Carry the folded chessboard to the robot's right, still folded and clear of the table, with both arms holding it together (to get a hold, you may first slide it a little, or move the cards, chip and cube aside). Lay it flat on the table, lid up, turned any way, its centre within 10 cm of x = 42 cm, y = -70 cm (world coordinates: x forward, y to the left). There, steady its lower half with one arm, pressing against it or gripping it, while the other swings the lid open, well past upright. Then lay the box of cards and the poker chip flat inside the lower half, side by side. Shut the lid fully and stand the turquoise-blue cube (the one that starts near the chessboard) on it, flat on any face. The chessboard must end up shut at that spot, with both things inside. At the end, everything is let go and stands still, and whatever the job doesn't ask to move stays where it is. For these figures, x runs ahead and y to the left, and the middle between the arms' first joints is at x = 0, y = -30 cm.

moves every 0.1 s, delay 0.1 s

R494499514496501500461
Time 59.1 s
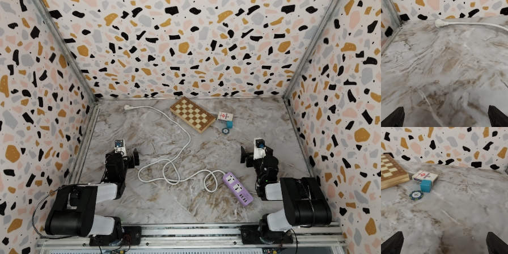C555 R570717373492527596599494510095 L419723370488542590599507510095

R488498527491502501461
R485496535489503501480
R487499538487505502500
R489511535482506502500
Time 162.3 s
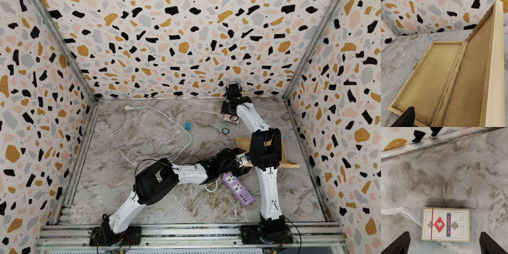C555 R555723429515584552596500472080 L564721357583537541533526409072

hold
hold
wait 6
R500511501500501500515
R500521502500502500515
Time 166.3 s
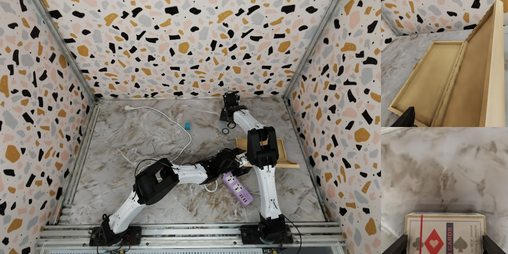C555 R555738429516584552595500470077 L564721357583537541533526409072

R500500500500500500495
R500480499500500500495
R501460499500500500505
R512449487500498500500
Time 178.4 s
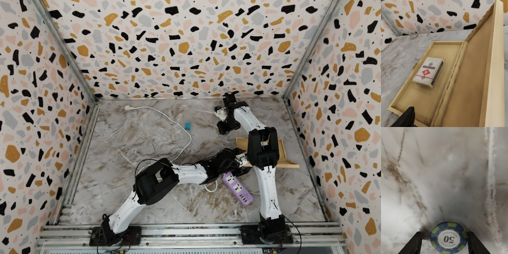C555 R544740409489598518586500551050 L564721357583538541533526409072

R501500500500500500492
R501500499500500500492
R501500499499500500492
R500501499499500499492
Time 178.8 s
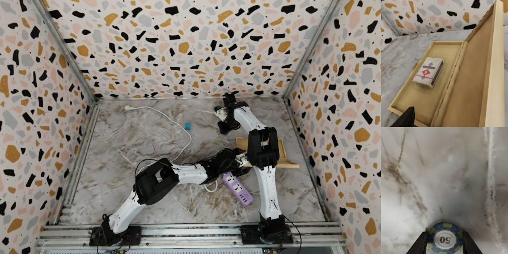C555 R543740409489598519586500551040 L564721357583538541533526409072

R500500499499500499492
R500500499499500499495
R501500500500500500495
R501480500500500500506
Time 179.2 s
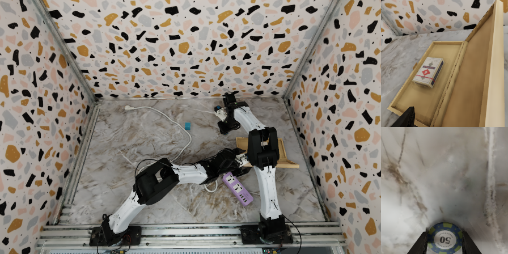C555 R543740409489598519586500551040 L564721357583538541533526409072

R501460500
R514449494500495500500
R527446488501489501500
R539461478500486501500
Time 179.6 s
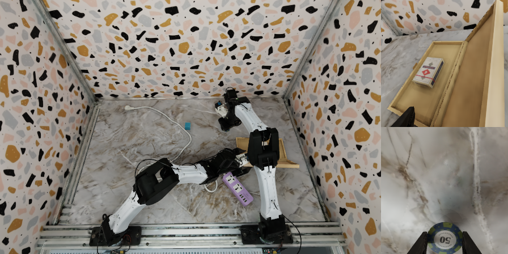C555 R547731409491598518585498553040 L564721357583538541533526409072

R544468475500483501500
R540475476501481502500
R522481485503483504500
R519484485503483504500
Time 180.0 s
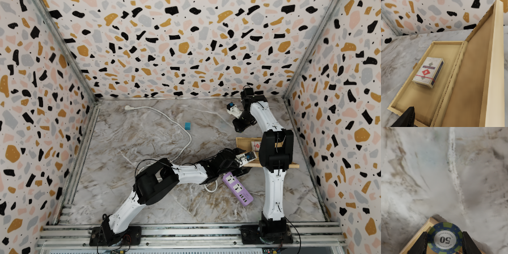C555 R564726402492599514578498562040 L564721357583538541533526409072

R522485485503482505500
R528483484504481505500
R521481490505485505500
R523483488505485504500
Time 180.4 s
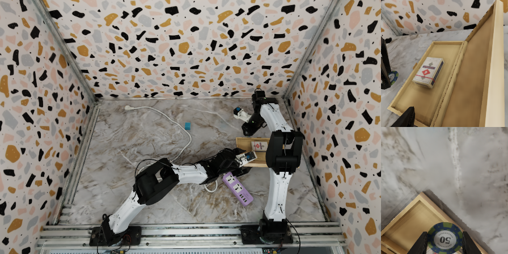C555 R574726397489599511570500571040 L564721357583538541533526409072

R522485486505483504500
R526488482504481504500
R518487489504486505500
R521488489505486504500
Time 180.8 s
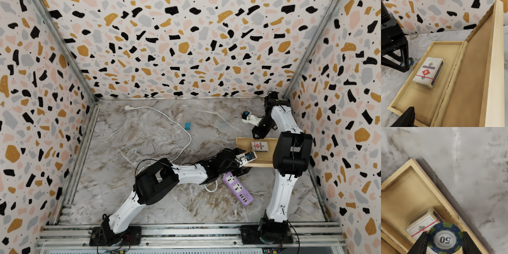C555 R584726392488599509561500579040 L564721357583538541533526409072

R521490486504485504500
R525492482504483505500
R530493482504483505500
R533494481504483504500
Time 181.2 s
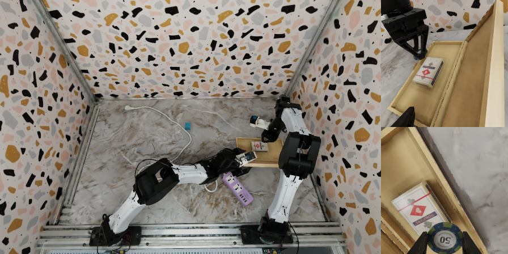C555 R595728388486599508551501586040 L564721357583538541533526409072

R529495482504483504500
R516503486503486504500
R504509491503489505500
R497512496503491505500
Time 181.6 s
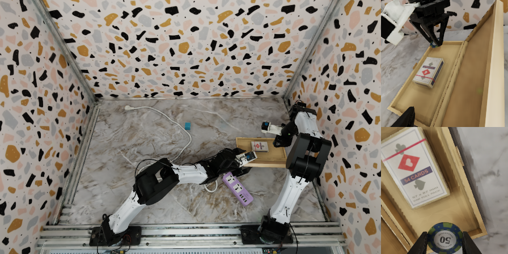C555 R606731382486599506542501591040 L564721357583538541533526409072

R495508501504494505500
R494508504504496504500
R493509504503497505500
R493510503503498505500
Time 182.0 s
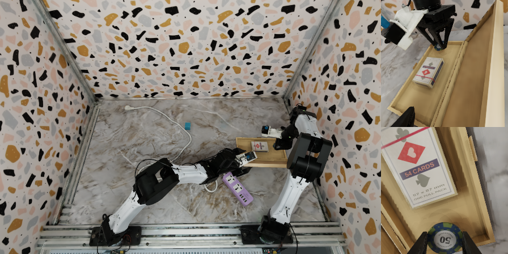C555 R606734382486599506538500592040 L564721357583538541533526409072

R493508503502498505500
R493510501501498505500
R493510501501499505500
R492512501501499505500
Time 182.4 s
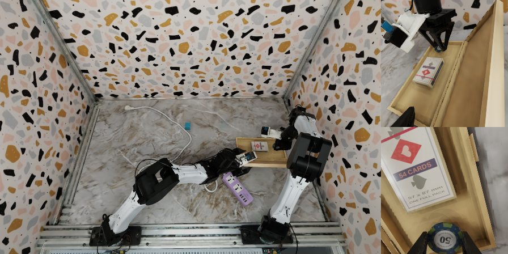C555 R606735382486599507538498593040 L564721357583538541533526409072

R492513500501499505500
R492510501501499505500
R493507501501499505500
R493504501501499505500
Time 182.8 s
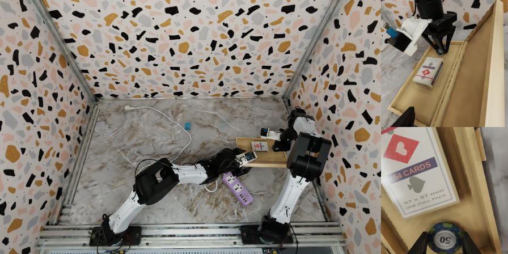C555 R606738382486599508538498593040 L564721357583538541533526409072

R492503501501499505500
R492503500501499505500
R492503500500499505500
R493503500500499505500
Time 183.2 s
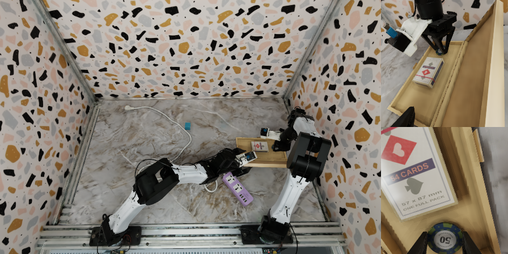C555 R605738382485598508538498593040 L564721357583538541533526409072

R495502500500499504500
R497500500
hold
hold
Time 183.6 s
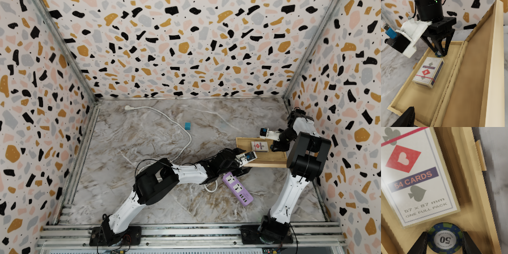C555 R604739383481598509537499593040 L564721357583538541533526409072

hold
hold
hold
R501500499499500500514 L500500500500500500486
R501500499500500499514 L500500500500500500486
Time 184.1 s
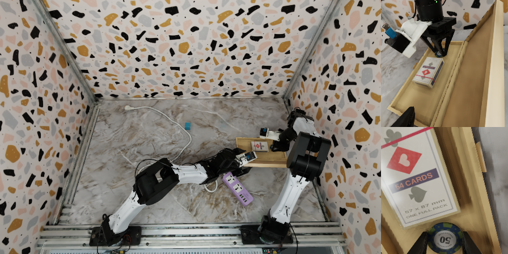C555 R604739383481598508537499593044 L564721357583538541533526409066

R501500499500500499509 L500500500500500500492
hold
hold
hold
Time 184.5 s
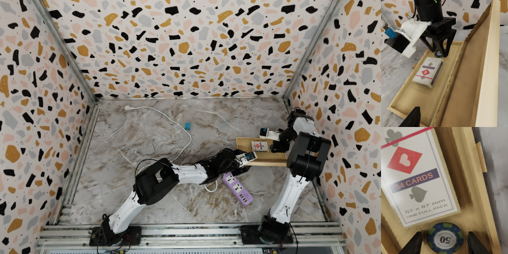C555 R604739382481598508537500593053 L564721357583538541533526409059

R500485499
R500470499
R500461499500501500500
R500451508504507501500
R497445513506514503500
R496453511506514503500
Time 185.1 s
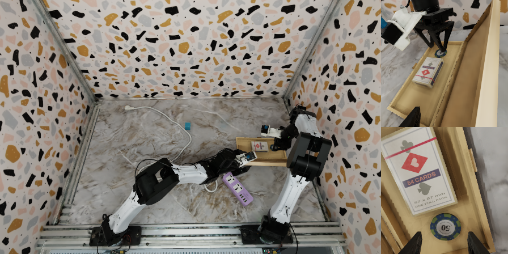C555 R604731383480598507540501592053 L564721357583538541533526409059

R494460512507514504500 L499501500497497499500
R493467511506514504500 L497502501494493499500
R493470513506514505500 L496503502491490498500
R493469517508515504500 L494504503490487498500
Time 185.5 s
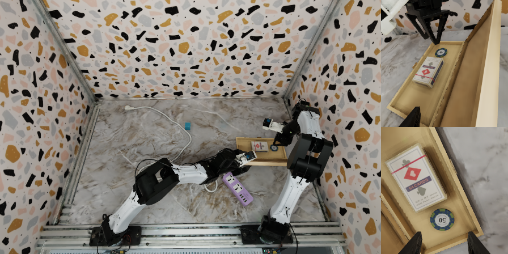C555 R603725385478597511551502586053 L564721358582538543536523410059

R492465522510518506500 L496505505486489495500
R490461526511522507500 L498505505482492491500
R491456531514525507500 L500505508479495489500
R490452535515527507500 L502505510477497488500
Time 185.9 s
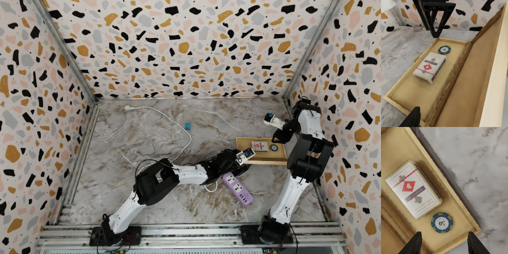C555 R602722389475595518566503575053 L563722358581539544544509411059

R488451536516528507500 L504504516476499487500
R488451537516528508500 L506500519476499486500
R491459530514520506500 L507498521476499486500
R495466522512513504500 L506499521475499486500
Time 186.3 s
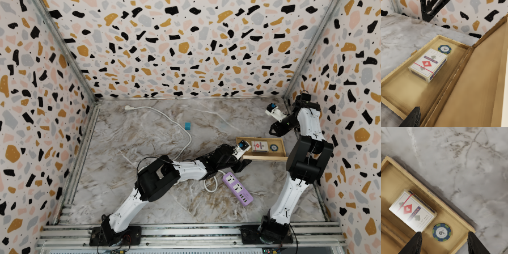C555 R599715395476592529582504557053 L564723364585537537545484412059

R498471517510507502500 L505501521475497487500
R498473514510504500500 L504503521474496487500
R498473513510502500500 L503505520473495488500
R498474513510502499500 L503505520473494489500
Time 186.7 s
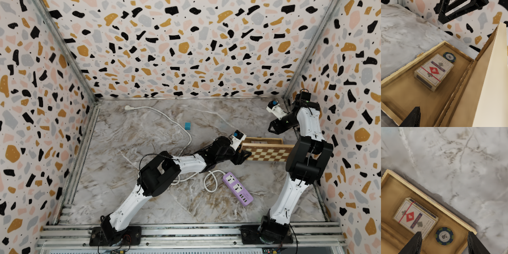C555 R599714396476592532585505552053 L564724372588533534546459421059

R498476511509501499500 L502505520472492490500
R498482509507500499500 L503505520472491491500
R499491506504500500500 L503505518472490491500
R500500502 L502507517472490491500
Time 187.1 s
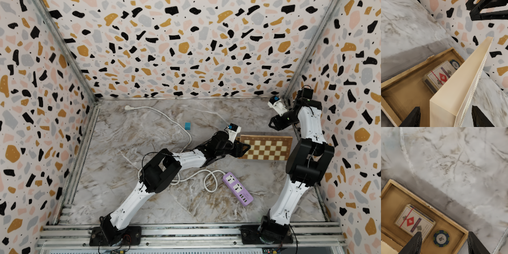C555 R598707399477589540586499551053 L565724379588532535547437439059

R500504500 L500509515471489492500
R500505499 L500508515472489492500
R500505498 L501504514472488492500
R500504498 L501501514473488491500
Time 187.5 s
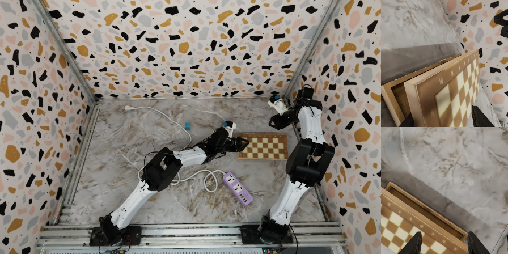C555 R598707399477588541586499551053 L564728384586536536548420463059

R500505498 L499499514473487490500
R500505498 L498499514474486489500
R500505498 L496499515474487489500
R500504498 L494499515475488489500
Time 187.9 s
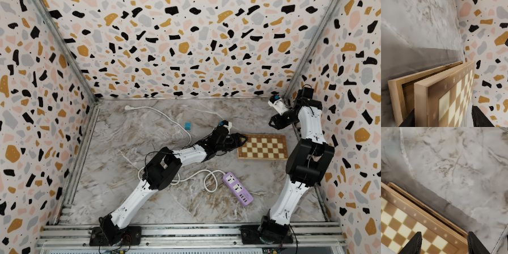C555 R598707399477588540586499551053 L563729387585537537544410491059

R500504499 L492497516482491491500
R500503499 L491496516489494494500
R500503499 L490494516495497496500
R501503499 L489495515497499497500
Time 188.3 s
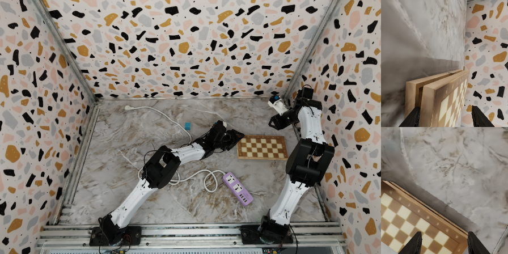C555 R598707399476589540586500551053 L560730391584538539539408507059

L486492518
L483489519
L479478516502501500500
L476467512505502502500
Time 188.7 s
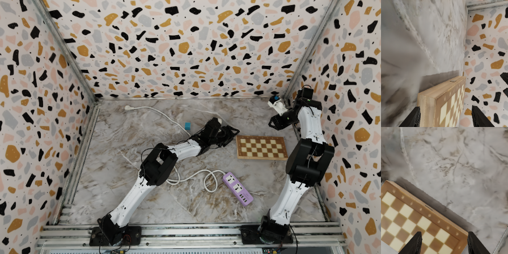C555 R598707399476589540586500551053 L553729398583538540537408509059

L477458506508502503500
L472451498510502503500
L468449494511502503500
L464455491512501504500
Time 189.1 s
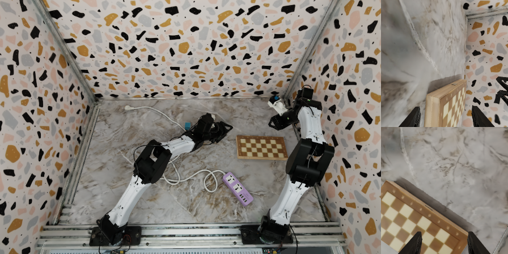C555 R598707399476589540586500551053 L544724398581541542543410506059

R485502503500502500500 L462462491512500504500
R470503505501505500500 L461469489512499504500
R458503507503507500500 L460472488512498504500
R468494508505507499500 L472472492511498502500
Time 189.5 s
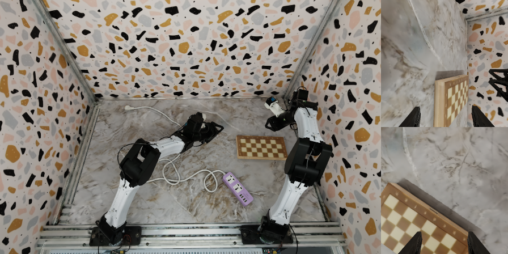C555 R589713398474590536586504551053 L530720393578544545548413502059

R473482512509510498500 L472470494512498502500
R475479516511512498500 L469469494513497503500
R470483514510514498500 L461472490512497504500
R474484513508511498500 L470472494511497502500
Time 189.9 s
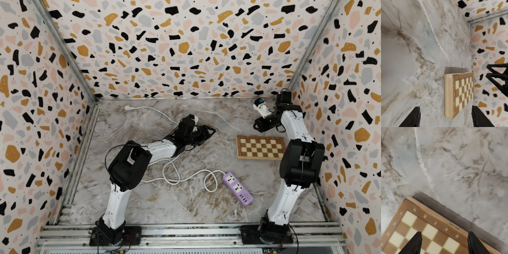C555 R578713400477588540589503546053 L520718389575546549553415498059

R473485514508511498500 L470472495512497502500
R474484515509513499500 L468474493512497503500
R470486514509514499500 L461477488511497505500
R476484512509512499500 L469476494511497503500
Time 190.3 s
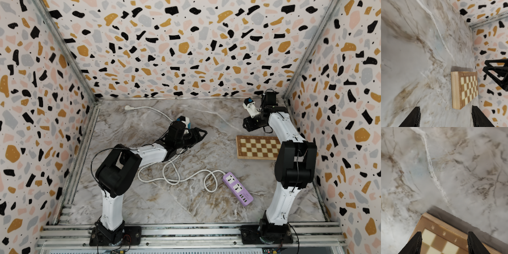C555 R566715402480588543592502539053 L509716385571546553557418495059

R474482513509512499500 L470474495511497503500
R474482514510513499500 L468477492511497504500
R469482515510514499500 L461480488511497505500
R475483513509512499500 L469480492510497504500
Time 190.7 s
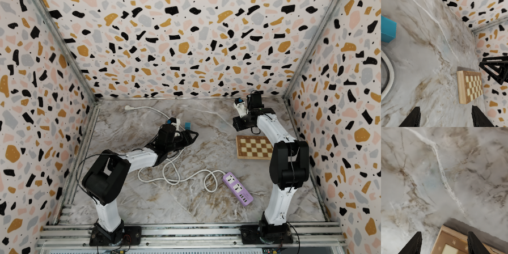C555 R554715403483587547594500533053 L498714382567546558561421492059

R474485514509512500500 L469479493511497504500
R474487516509514500500 L468480491511498505500
R469489518509515500500 L460482488511497506500
R475491517509513500500 L469482492509497504500
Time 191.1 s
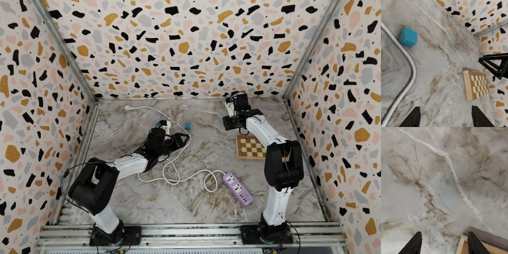C555 R543714404486585551596500526053 L487711378563545564564424490059

R472493518509512500500 L469483491509498505500
R472493519509514500500 L468485489509498506500
R468493522509515500500 L460487485509497507500
R474492520509512501500 L469487488508498505500
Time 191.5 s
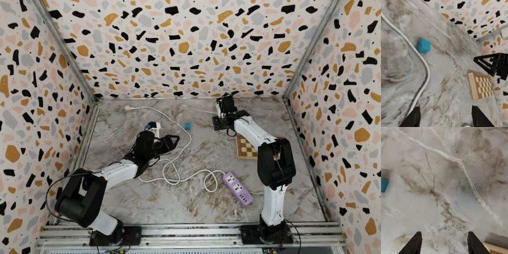C555 R531716406490584554598499519053 L475708376558542570568428487059

R473493518509512501500 L470490488507499506500
R472493518509514501500 L468492486506499507500
R469493521509515501500 L463493483506499507500
R474494518508513500500 L471493485505500506500
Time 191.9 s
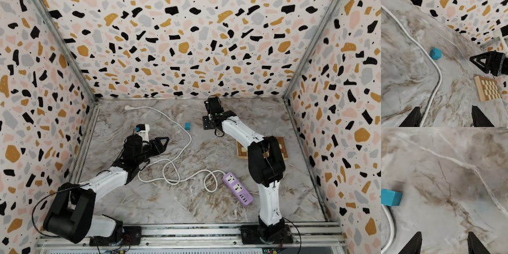C555 R520718409493581558599500512053 L463705373552540575572433486059

R478495513507511500500 L486496489503502504500
R485495511506511499500 L498500492500503503500
R488495512506511499500 L502502493499503502500
R490495512506510499500 L502500494
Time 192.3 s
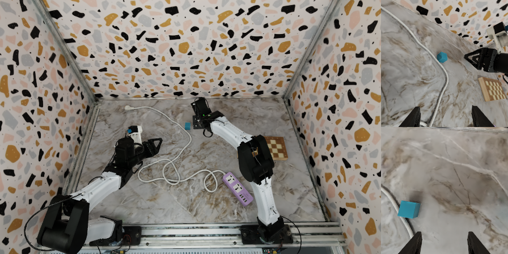C555 R511719410495579560600501507053 L460704371551540577574435485059

R492495509505509499500 L502499495
R493495508505508499500 L502499495
R495494508505507499500 L502498496
R496494508505507499500 L501499497
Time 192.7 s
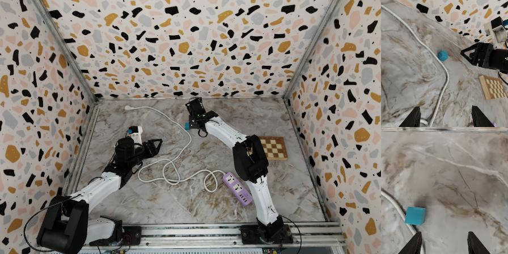C555 R507720411497579562600501503053 L460704370551540576575435484059

R496494508505506499500
R495494509505506498500
R497494508504506498500
R499493507504505498500
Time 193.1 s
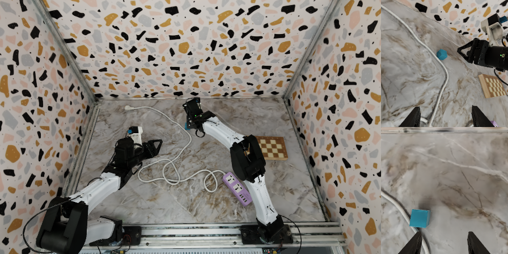C555 R504720412499578562600501501053 L460704370552541575575436483059

R503493506504505498500
R504493506504504498500
R504493506504504499500
R503492506504504499500
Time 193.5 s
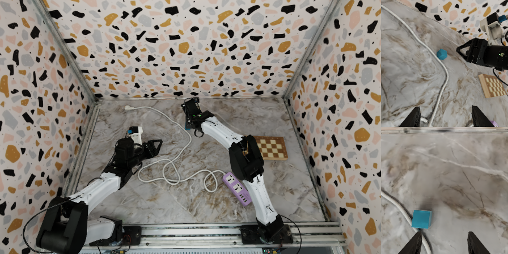C555 R505720412500578562600500500053 L460704370552541575575436483059

R502493506504504499500
R501494505503502499500
R501498502
hold
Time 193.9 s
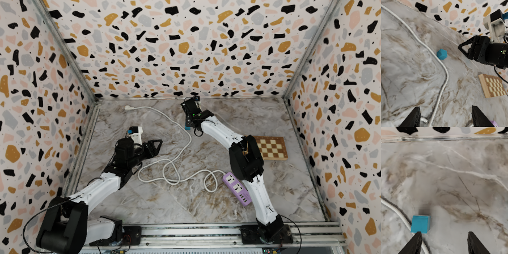C555 R505718413502576565600500497053 L460704370552541575575436483059

hold
R499502500
R499502500
R499502500
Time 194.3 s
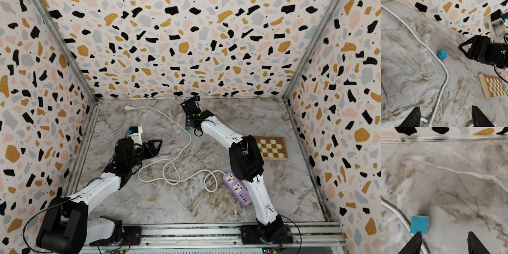C555 R505718413503576565600499497053 L460704370552541575575436483059

hold
R490502501501501501500
R483503502501503501500
R478503503502504501500
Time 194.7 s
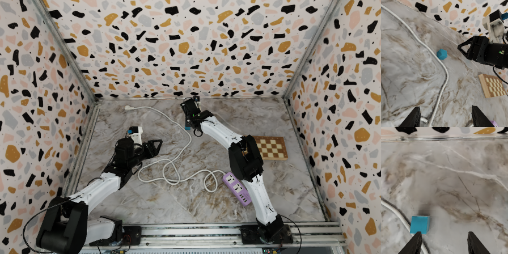C555 R503719414503576565600500496053 L460704370552541575575436483059

R481502502501504501500
R489501500500505500500
R495500501500505500500
R498500501500505499500
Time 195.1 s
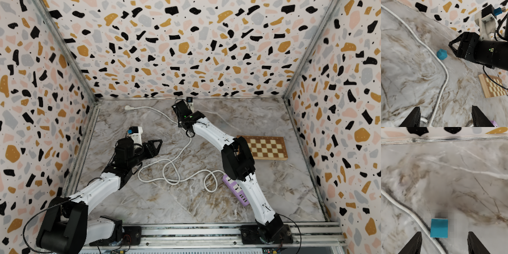C555 R495720415503574567600501495053 L460704370552541575575436483059

R499501501500504499500
R497501500500504499500
R495502499500503499500
R497501499499503499500
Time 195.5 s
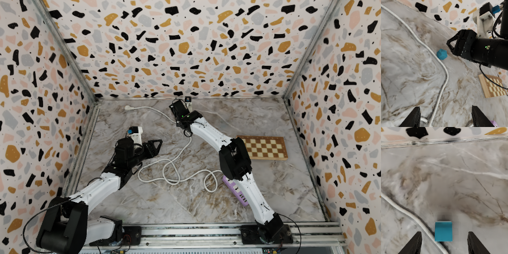C555 R494721416505574567600501492053 L460704370552541575575436483059

hold
R504500498
R506500498
R505499499
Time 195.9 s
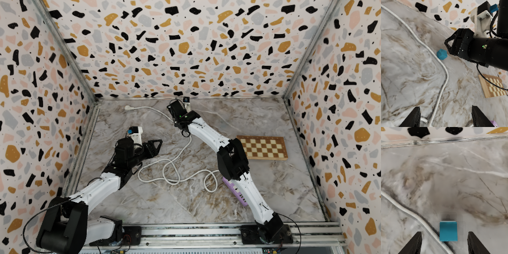C555 R493721415506574567600501491053 L460704370552541575575436483059

R504499499
R503498500
R501498501
R500498501
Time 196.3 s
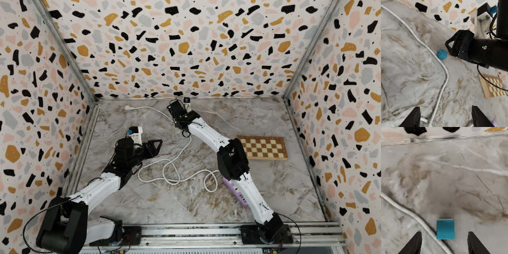C555 R493721415507575566600499490053 L460704370552541575575436483059

R500497501
hold
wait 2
R499512501501499501500
R500522502501498501500
